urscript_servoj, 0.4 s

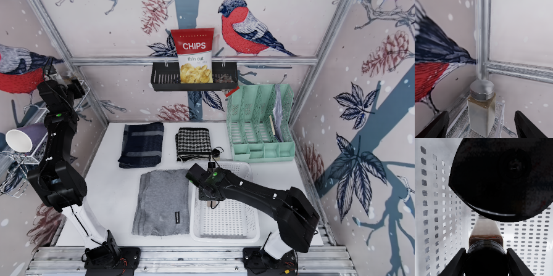R joints 53 90 66 -54 17 52, 223 -80 109, 32 0 -95, 0 -100 0, 43. L joints 22 114 113 3 -2 0, 573 524 421, 92 39 2, 39 -92 0, 71. Camera -121 -63 896, 63 0 -77, 0 -100 0
servoj([0.9277, 1.5628, 1.1445, -0.9460, 0.2964, 0.9028]) # right
rq_move(130) # right
servoj([0.3778, 1.9882, 1.9637, 0.0513, -0.0279, -0.0058]) # left
rq_move(46) # left

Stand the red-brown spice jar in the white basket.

rq_move(147) # right
servoj([0.3788, 1.9883, 1.9695, 0.0727, -0.0244, -0.0058]) # left
rq_move(47) # left
